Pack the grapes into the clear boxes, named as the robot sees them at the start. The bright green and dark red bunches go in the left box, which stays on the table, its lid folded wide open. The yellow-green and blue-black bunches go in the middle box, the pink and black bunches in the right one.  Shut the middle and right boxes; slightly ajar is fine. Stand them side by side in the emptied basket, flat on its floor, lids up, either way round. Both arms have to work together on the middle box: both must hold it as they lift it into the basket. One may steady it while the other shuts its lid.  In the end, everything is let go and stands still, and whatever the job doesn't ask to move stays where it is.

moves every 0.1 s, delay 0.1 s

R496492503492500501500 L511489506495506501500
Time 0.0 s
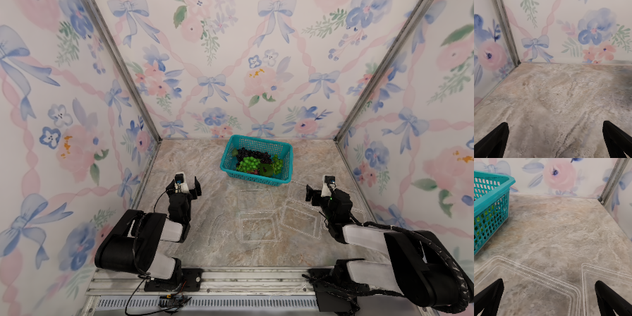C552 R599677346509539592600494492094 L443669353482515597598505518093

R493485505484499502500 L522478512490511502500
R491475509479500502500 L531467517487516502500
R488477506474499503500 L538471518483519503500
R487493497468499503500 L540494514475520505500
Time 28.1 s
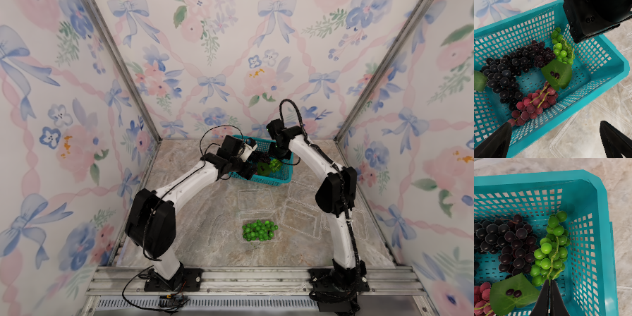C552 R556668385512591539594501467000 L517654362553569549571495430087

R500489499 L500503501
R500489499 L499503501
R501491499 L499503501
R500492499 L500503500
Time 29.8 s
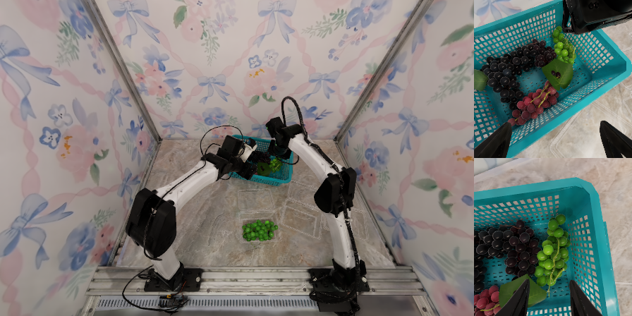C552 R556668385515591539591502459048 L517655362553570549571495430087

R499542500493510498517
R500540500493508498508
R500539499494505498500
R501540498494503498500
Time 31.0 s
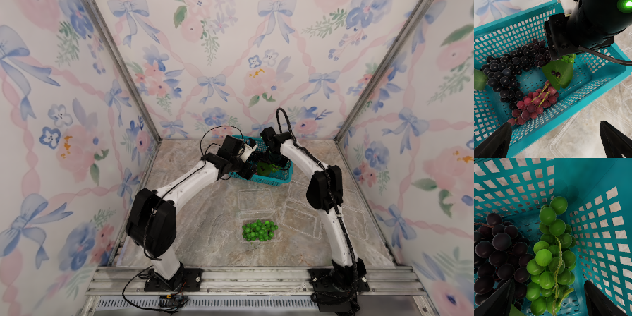C552 R555683386519593531588498452072 L517655362553570549571495430087

R500535502496501499500
R501534501496501499500
R502536500496501498500
R502538501496501498500
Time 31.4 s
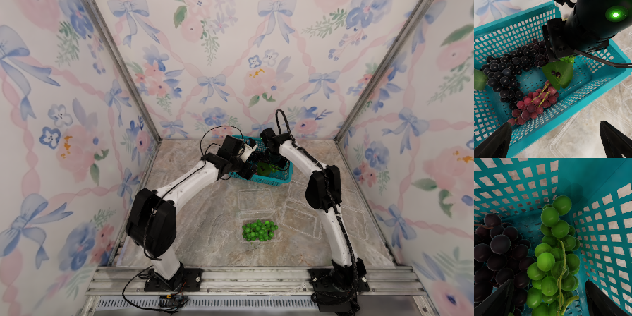C552 R555684387519593532588499452073 L517655362553570549571495430087

R503540500495501498500
R503538499495501498500
R504536498494501498500
R504534497494501498500
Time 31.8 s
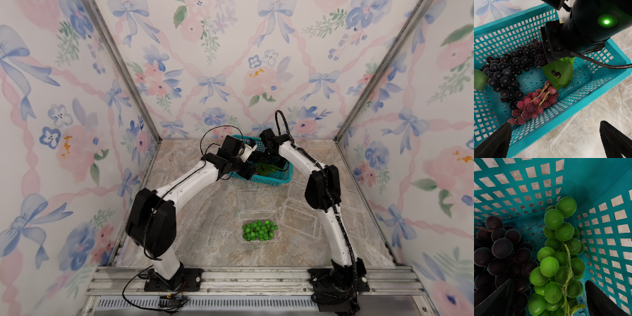C552 R554686388518593533588500452073 L517655362553570549571495430087

R504534496494501498500
R504533496494501498500
R504532496494501498500
R504530495494501498500
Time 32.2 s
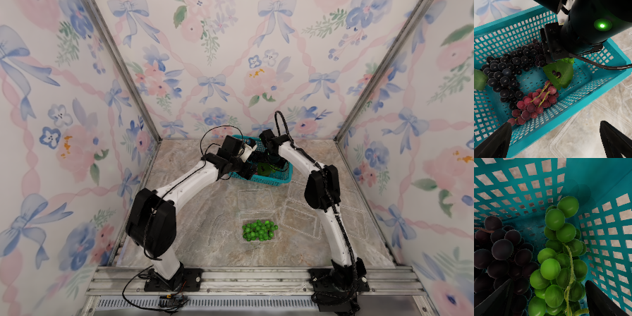C552 R554688388519593533588499452073 L517655362553570549571495430087

R503523494495501498500
R502517495496500499500
R501515495496500499500
R501514495496500500500
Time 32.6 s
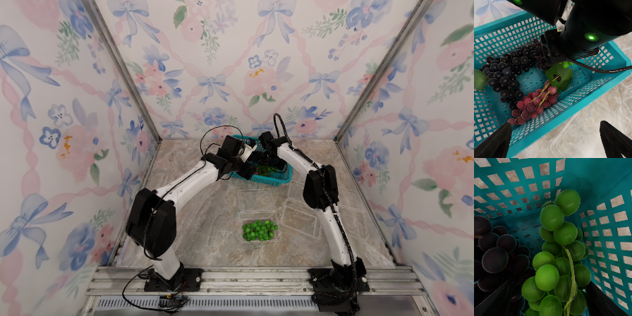C552 R555691388520593532587497451073 L517655362553570549571495430087

R501513495496500500500
R501513495496500500500
R500513495496500500500
R501500496497500500500
R501488497
R502488495497500500495
R504489492497500500495
R505492490498500501492
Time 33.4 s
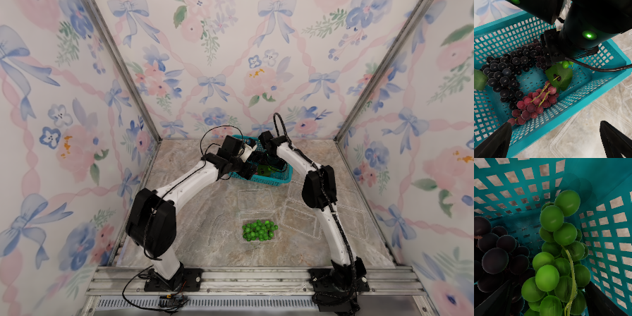C552 R555690388521593530587496451070 L517655362553570549571495430087

R506493489498500501495
R506496490498500501495
R505499492
R504498493
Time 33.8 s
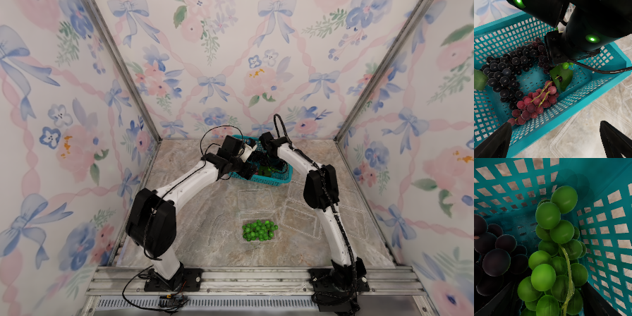C552 R556691387521593531587496451062 L517655362553570549571495430087

R504500494
R504502494
R505504493
R504507493497499500500
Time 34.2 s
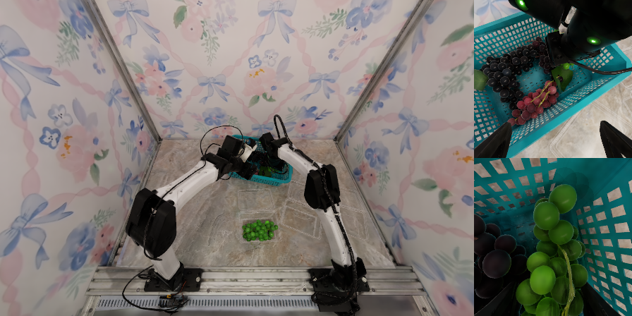C552 R556692387521593531587497451062 L517655362553570549571495430087

R504509493497499500500
R504510493496499500500
R504510493496500500500
R504509493496500500500
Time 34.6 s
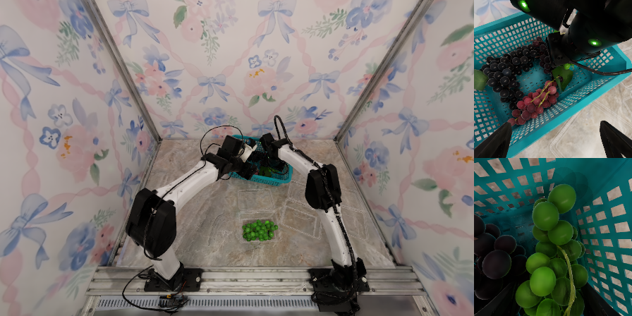C552 R556692387521593532587497451062 L517655362553570549571495430087

R504509493496500500500
R504509493496499500500
R504509493496499500500
R504509493496499500500
R504509493495500500500
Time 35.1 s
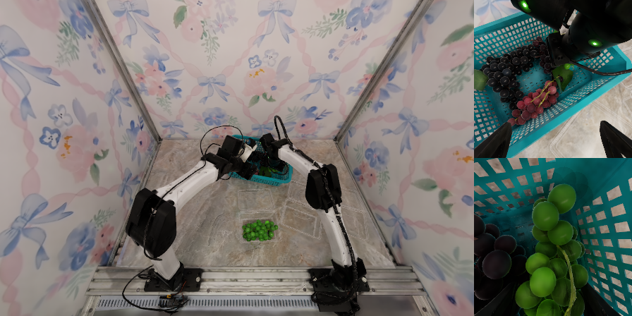C552 R556692387521592532587498451062 L517655362553570549571495430087

R504509493495500500500
R504509493495500500500
R504509493495499500500
R504509493495499500500
R504509493495499500500
R504509493495500500492
R504508493495500500492
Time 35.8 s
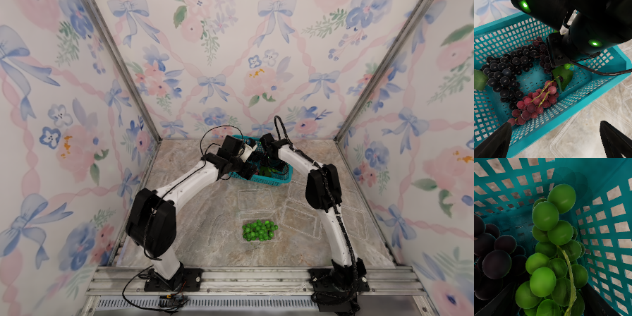C552 R556692387521592532587498451059 L517655362553570549571495430087

R504508493496499500489
R503507494496499500493
R502506495497499500491
R501504496497499501494
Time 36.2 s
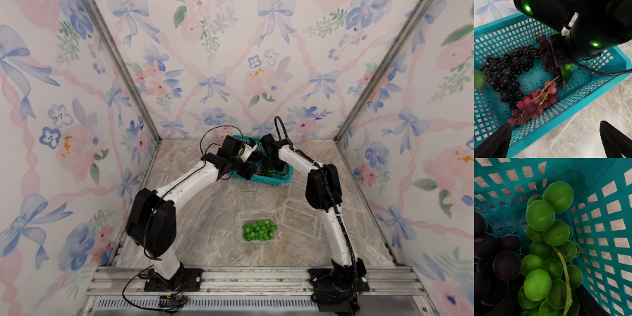C552 R557693386522593530587496451047 L517655362553570549571495430087

R500503497
R499502498
R498502498
R498501498
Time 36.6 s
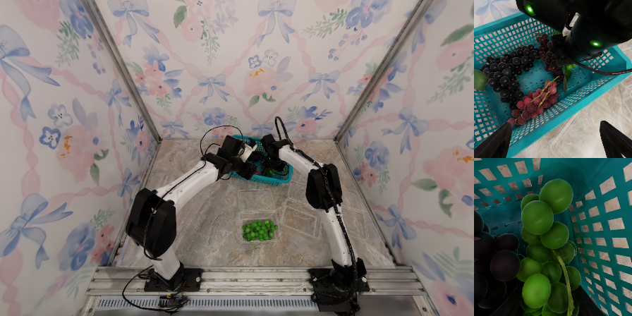C552 R558694385521593529587495451044 L517655362553570549571495430087

R498501498
hold
hold
hold
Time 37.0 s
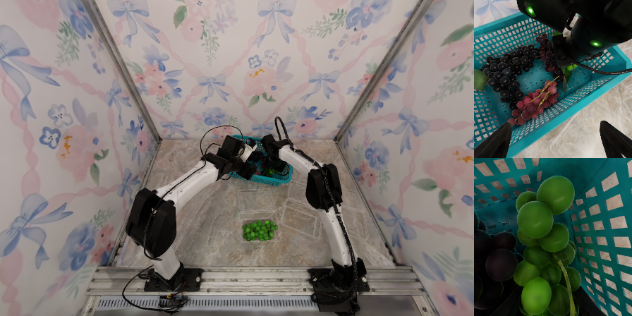C552 R558694385521594528587495451044 L517655362553570549571495430087

hold
R499498501
R500498501
R500498501
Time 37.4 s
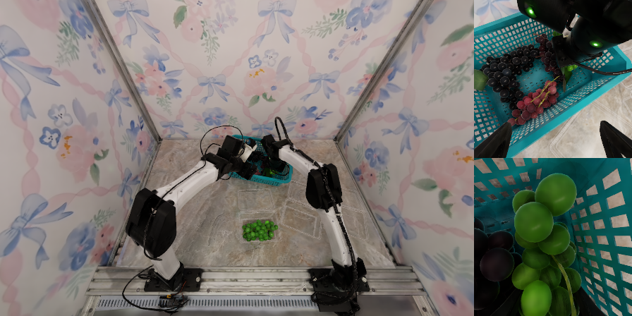C552 R558694385521594528587495451044 L517655362553570549571495430087

R499498501
R499498501
R500498502
R500498502
R500498501
R499498501
R500499501
R500498501
hold
R499498501
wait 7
R500499501501500500493
R500499501501500500493
R500499501501500500495
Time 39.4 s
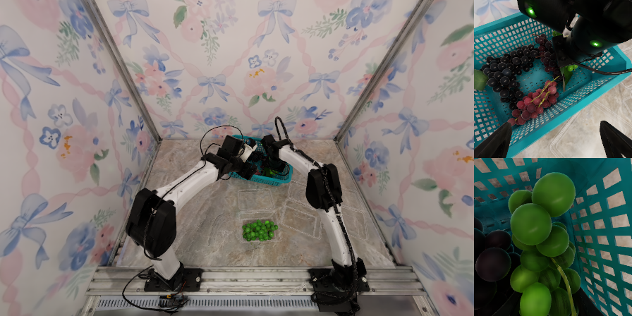C552 R558694385521594528587495451039 L517655362553570549571495430087

hold
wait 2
R500499501501500500494
R500499501501500500494
R500499501500500500495
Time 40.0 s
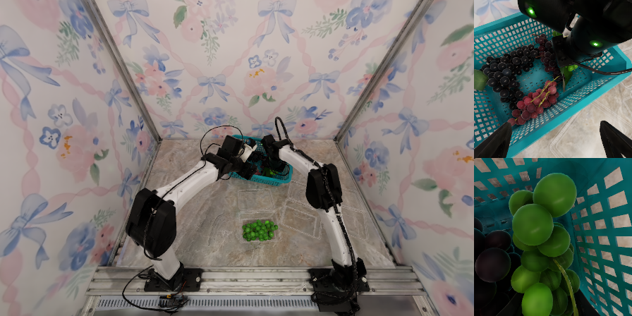C552 R558695385521594528587495451036 L517655362553570549571495430087

hold
hold
hold
R500498500500500500494
R500498500500500500494
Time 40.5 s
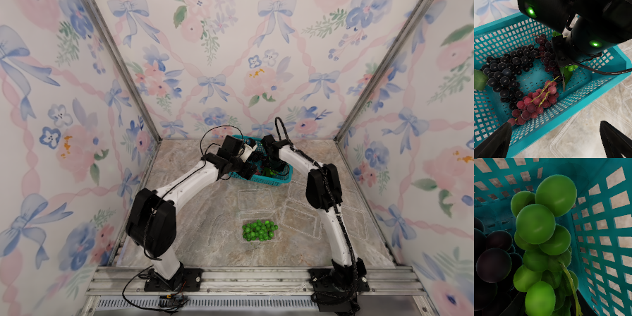C552 R557695385520594528587496451032 L517655362553570549571495430087

hold
hold
hold
hold
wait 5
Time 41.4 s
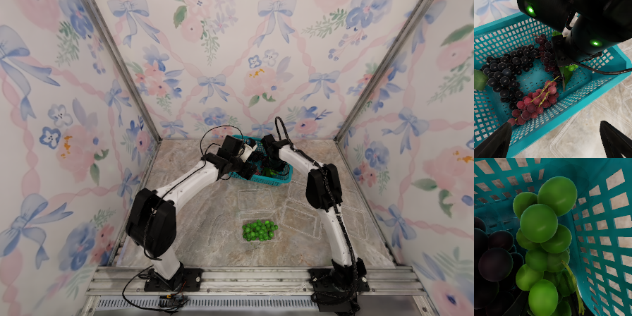C552 R557694385520594528587496451030 L517655362553570549571495430087

hold
hold
hold
R501500500500500499495
R501500500500500499505
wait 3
R501495500
R501490500
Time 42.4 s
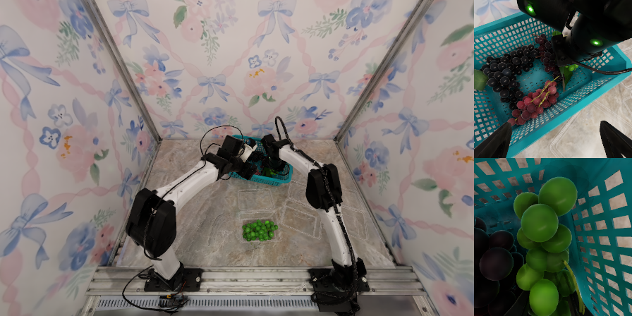C552 R557694385520594528587496451029 L517655362553570549571495430087

R500486500
R500484501
R500484500
R500484499
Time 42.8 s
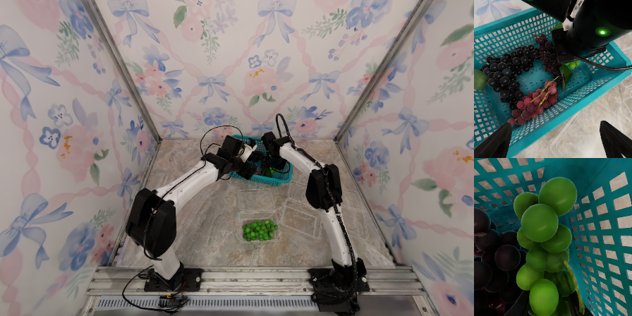C552 R557689386520594528587496451029 L517655362553570549571495430087

R501486499
R501486498
R501492498
R501499498
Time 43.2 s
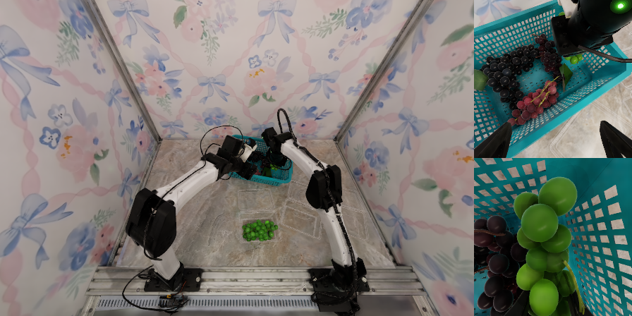C552 R557683386520594529587497451029 L517655362553570549571495430087

R501504498
R500504499
R500503500
R499502501
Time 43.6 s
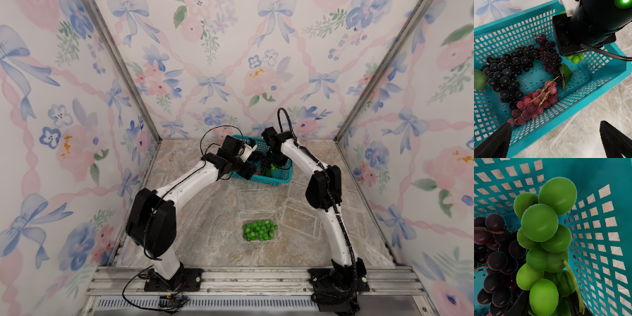C552 R557683385520594528587495451029 L517655362553570549571495430087

R499502501
R499502501
R499501501
hold
hold
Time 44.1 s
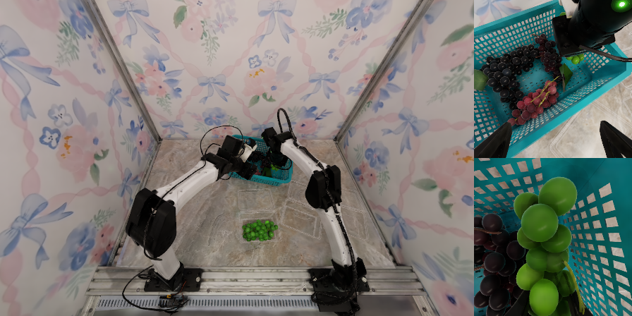C552 R558684385521594527587495451029 L517655362553570549571495430087

hold
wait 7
R500485500504500502500
R500470500507500503500
R500462500508500503500
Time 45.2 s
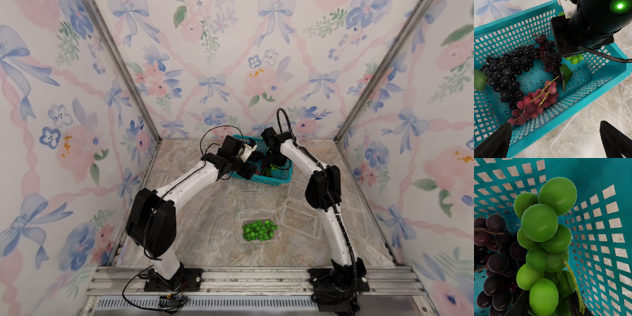C552 R557685385521594528587495451029 L517655362553570549571495430087

R499444501512500505500
R498433502515500505500
R499435501514500505500
R500437497513499505500 L508503508498495500500
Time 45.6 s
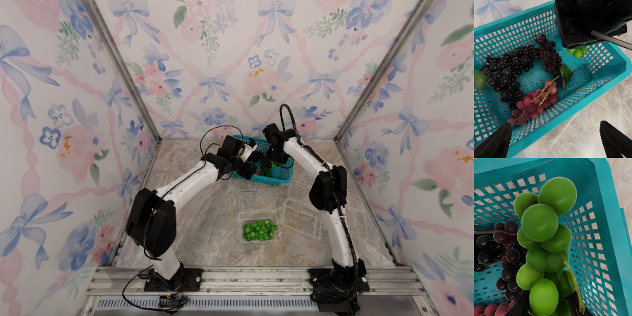C552 R557671386518591537587503452029 L517655362553570549571495430087

R502442494512497504500 L516506515496490501500
R503447492511497504500 L519508518496487501500
R508457481507489501500 L517514515494486502500
R512467472503482500500 L511516513493486503500
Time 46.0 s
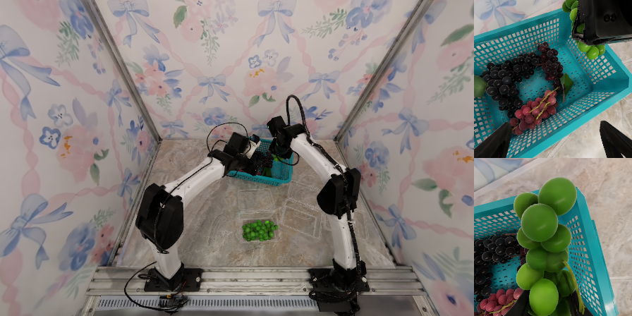C552 R558659384515588545588509454029 L523655367549570551576493436087

R516478464500476498500 L514515520493482503500
R515481465499472499500 L520516524492479503500
R515483468499471499500 L524519526491476504500
R515485469498470499500 L524523524489475505500
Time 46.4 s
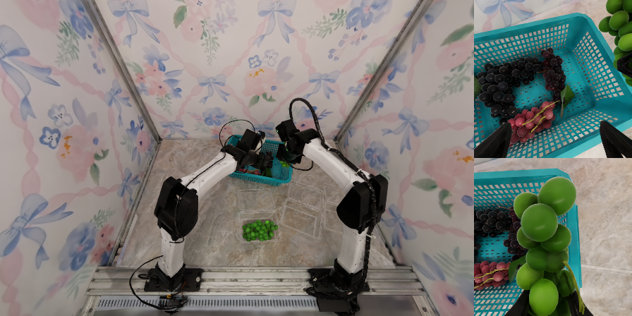C552 R563657371509590542597502475029 L533656375541573555585491449087

R513488467498470499500 L515524519489477505500
R512490464497469500500 L506524513490480506500
R511492462498469500500 L495521503491485506500
R511493462498468500500 L490518498493490506500
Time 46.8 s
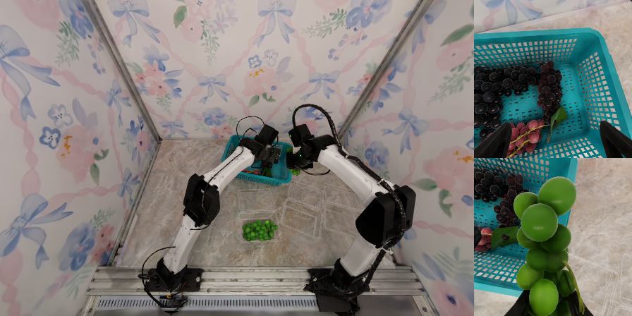C552 R568657361503592538600498498029 L540659381532576557592488463087

R510496461499468501500 L489516495495494505500
R509498461499468501500 L492513496497496504500
R507502460499468502500 L494511498498497504500
R505504460500467503500 L495511498498498504500
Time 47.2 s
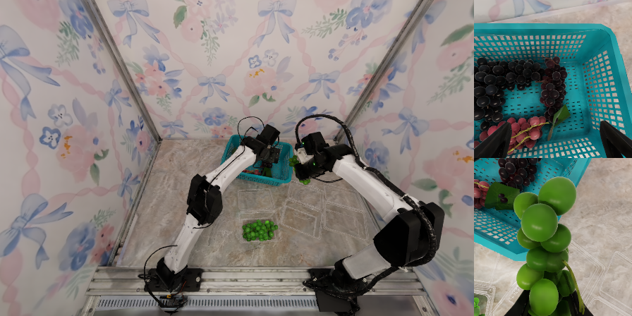C552 R574658348496594533597495525028 L539660381528578556594489468087

R504507460500467504500 L496510498498498503500
R503509460501467505500 L498509498
R502510461502467505500 L500508499
R501511460502467506500 L500508499
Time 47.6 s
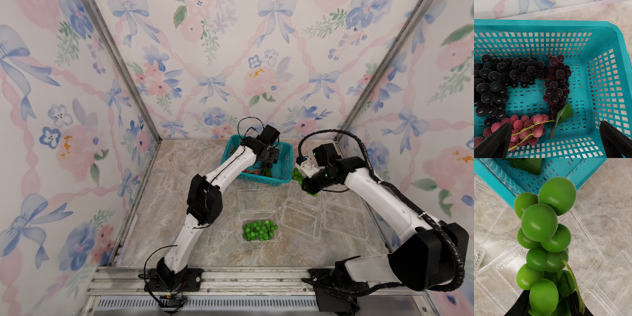C552 R578663336488596527586496551028 L538661381525579555595490470087

R499510463502468506500 L500506500
R498508467502471506500 L500504500
R496506472502475506500
R494502479502481506500
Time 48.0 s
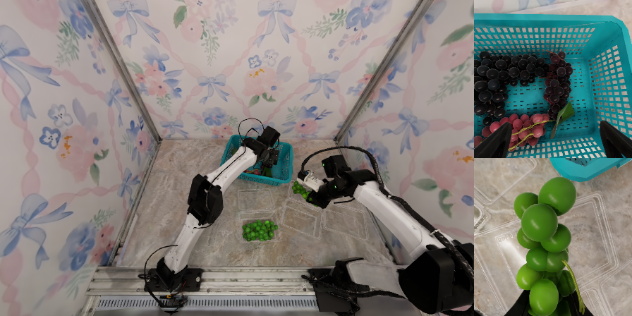C552 R581668325480596522567497574028 L538663380524580555595491471087

R494502480501484506500
R495502481500487507500
R496503479499488507500
R496502480499489506500
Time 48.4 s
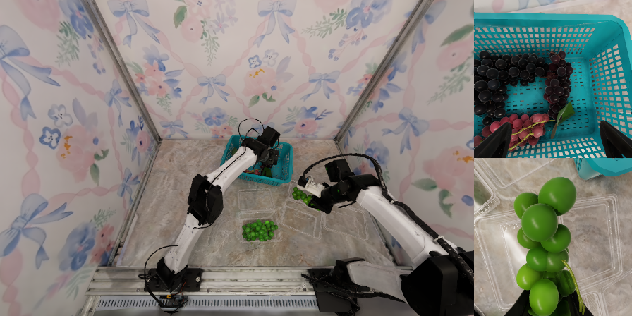C552 R581669321477595520558497581028 L538663380524580555595491471087

R494502480499490506500
R494502480499491506500
R495502480498492506500
R495502481498492506500
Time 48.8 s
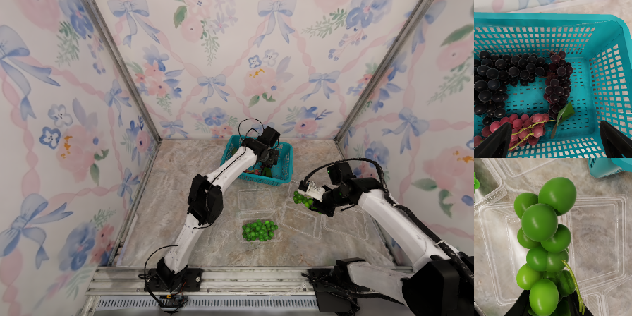C552 R582670319476595518551496586028 L538663380524580555595491471087

R494500484498494507500
R494500485498495507500
R493498487498497507500
R493498488498497506500
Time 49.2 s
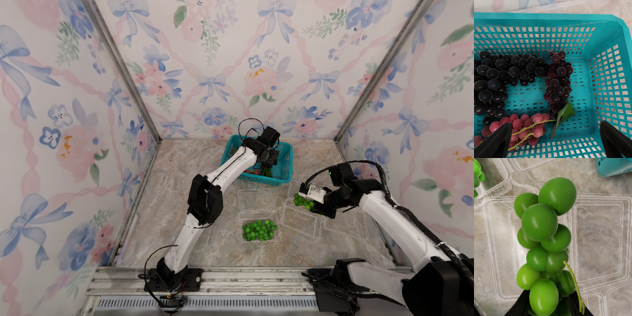C552 R582671318475595517548497588028 L538663380524580555595491471087

R492498488498498506500
R493498488498498506500
R494499490499499506500
R495499493499499504500
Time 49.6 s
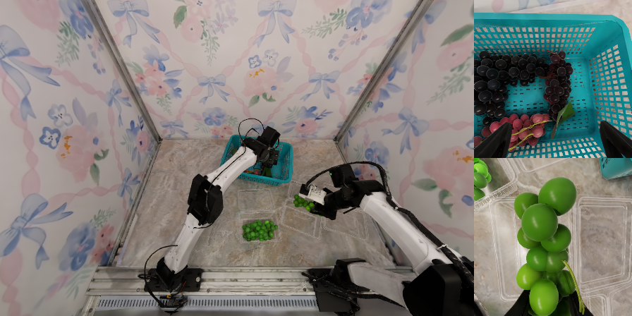C552 R581671316473595517547498588028 L538663380524580555595491471087

R496500496
R498500499
hold
hold
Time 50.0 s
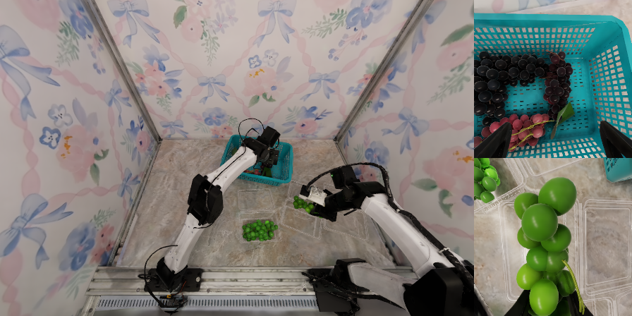C552 R580670315470594516547500588028 L538663380524580555595491471087

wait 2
R500511502 L506511508501504500500
R500522503500499500500 L511522516502508499500
R500529505500498499500 L515530522503511499500
R500529509 L516534524503512499493
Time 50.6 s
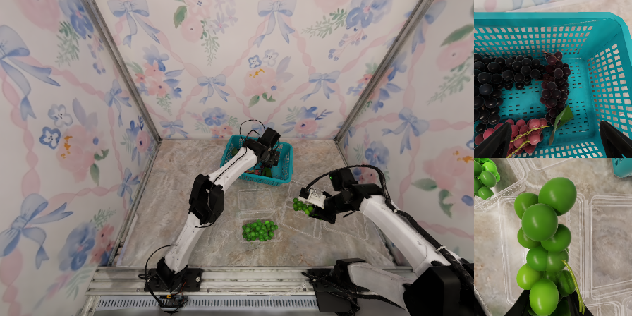C552 R580676313470594513546503589028 L541669382528580553593491465087

R499526512503498500500 L515531525505512498493
R500523512504498500500 L516521524506511496500
R500521511504499500500 L516517519507509496500
R499520511503499500500 L514515514506506496500
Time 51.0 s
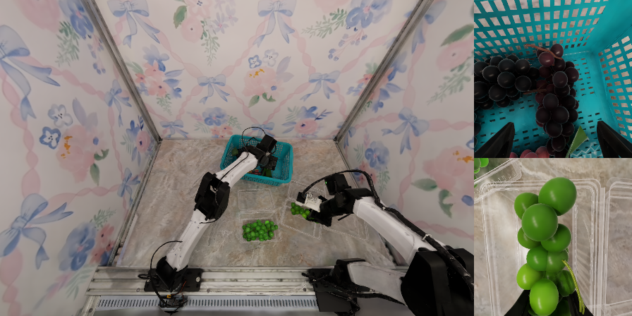C552 R580683313470595512545503589028 L543683387531581551590492458081

R499516510 L511512510505504496500
R499514510 L507515506504503497500
R499512509 L505516504503502498500
R500511507 L504515504
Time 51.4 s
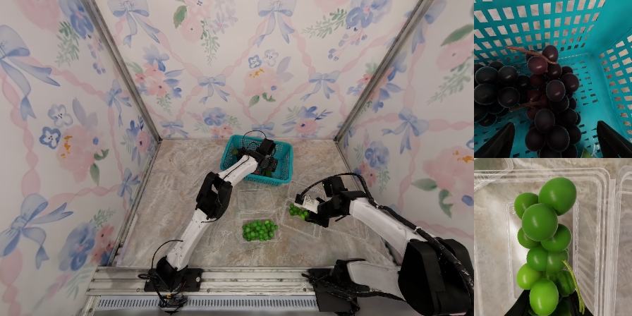C552 R580689314470595513545502589028 L545690389535578552588491454081

R500511506 L505509505503501499500
R500509505 L505507505
R499508505 L504507503
R499507505 L502508502
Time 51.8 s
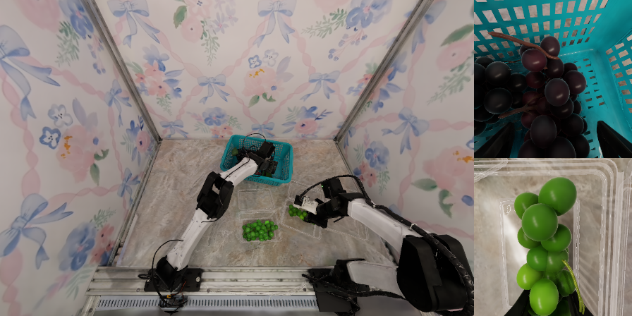C552 R580691315470594513544502590028 L546693390536577553588491454081

R499507505 L501508501
R500505504 L501505501
R500504504 L501503502
R500503504 L501501502
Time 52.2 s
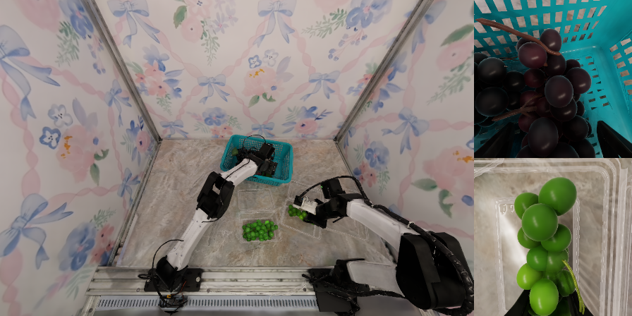C552 R580692315470594514544501590028 L546694390536577553588491454081

R500503503 L501501502
R500503503
R500502502
R498501499500500500529 L501500501500500500460
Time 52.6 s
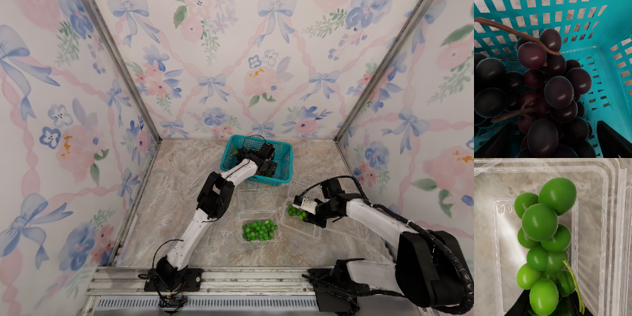C552 R580693315470594514544501590028 L546695390536577553588491454081

R497500495500500500529 L501499501500500500460
R498500495500500500516 L501497501501500499460
R498499496 L501496501501500499480
R499498498 L501497501500500499486
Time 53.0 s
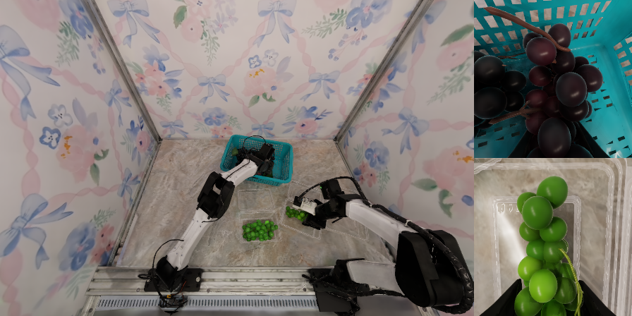C552 R580694315470594514544501590056 L546695390535577553588491454033

R499498498 L501497501500500499490
R499498498 L501497501500500499490
R499498498 L501497500500500499490
R499498498 L502497500
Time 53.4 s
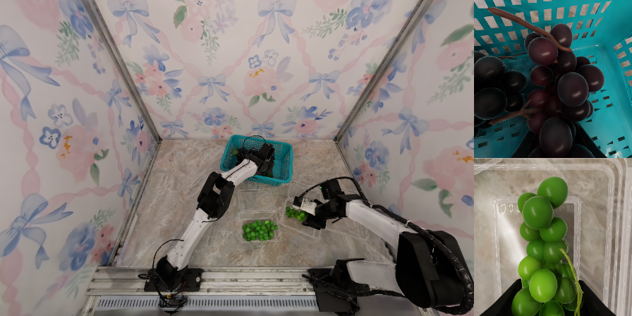C552 R580693315470594514544501590056 L546695390535577553588491454033

L502497500
L501497501
L500497501
R501501498
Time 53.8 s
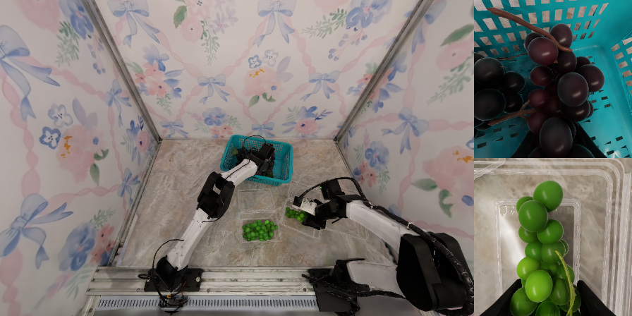C552 R580693315469594515544500590056 L546695390536577553588491453033

hold
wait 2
R500500497500500500510 L498485500
R499500495500500500510 L497470501
R499500496500500500506 L497470501
